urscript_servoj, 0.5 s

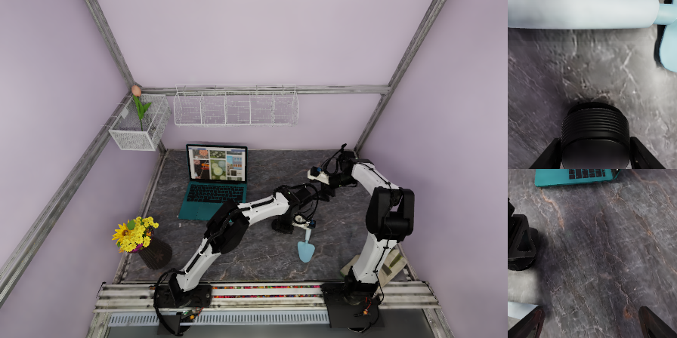R joints -4 111 85 -59 -44 -82, 390 -217 124, 12 69 -71, 98 -18 -1, 88. L joints -57 133 109 -59 0 48, 261 -94 33, 6 -9 -99, -96 27 -8, 59. Camera -122 51 900, 63 -1 -78, -1 -100 0
servoj([-0.0681, 1.9403, 1.4836, -1.0230, -0.7619, -1.4321]) # right
rq_move(11) # right
servoj([-0.9987, 2.3217, 1.9053, -1.0328, -0.0070, 0.8446]) # left
rq_move(92) # left

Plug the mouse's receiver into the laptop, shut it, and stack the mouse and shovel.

servoj([-0.0681, 1.9404, 1.4836, -1.0230, -0.7605, -1.4321]) # right
rq_move(9) # right
servoj([-1.0039, 2.4930, 2.3810, -1.4584, -0.0117, 0.8448]) # left
rq_move(204) # left
